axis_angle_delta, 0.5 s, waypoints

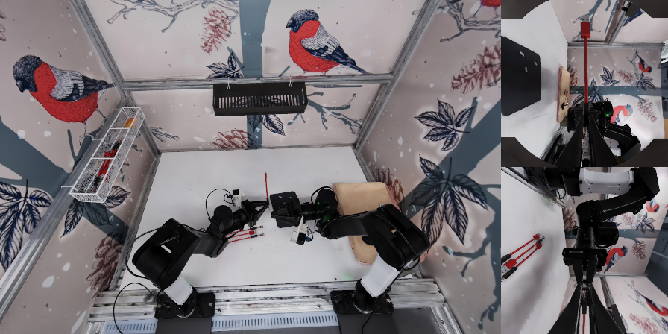R 255 -14 182, -6 100 -1, 1 1 100, 12. L 298 17 180, 50 -86 -2, 2 -1 100, 7. Camera -101 73 891, 64 0 -77, -2 -100 -1

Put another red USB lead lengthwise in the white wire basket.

right position: 0.5 0.7 0.0; rotation: 0.05 0.52 -0.85 0.6; gripper: 0.0
left position: 0.0 0.0 0.0; rotation: 0.32 0.72 -0.62 0.1; gripper: 0.0
